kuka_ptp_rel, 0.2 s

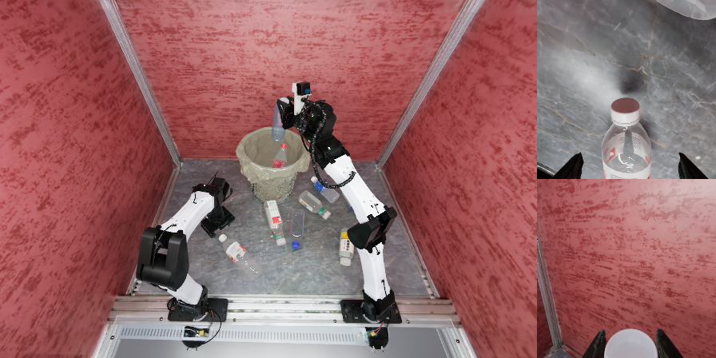R joints 30 125 143 -10 0 1, 540 14 503, 86 50 14, 50 -86 0, 33. L joints -11 91 67 -67 1 -57, 264 250 102, -2 -1 -100, 71 -70 -1, 63. Camera -126 68 903, 63 -1 -77, 1 -100 1

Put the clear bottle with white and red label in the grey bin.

R: PTP_REL {A1 0.03, A2 0.54, A3 -0.06, A4 -0.47, A5 -0.01, A6 -0.24}
R: GRIP(0.0)
L: PTP_REL {A1 0.02, A2 0.08, A3 -1.30, A4 1.53, A5 -0.01, A6 -0.12}
L: GRIP(64.6)
